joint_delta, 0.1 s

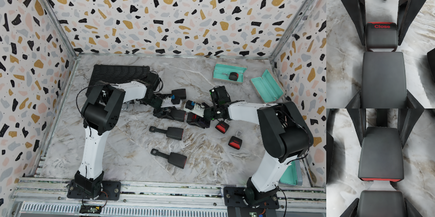R joints 20 108 54 -10 -34 -51, 333 -86 15, 16 65 -75, 98 -19 4, 51. L joints -25 129 84 -31 50 70, 351 1 17, -17 -76 -63, -98 20 2, 48. Camera -94 32 823, 51 2 -86, 5 -100 0

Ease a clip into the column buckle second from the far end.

R495493490497495497459 L498516496472453503457
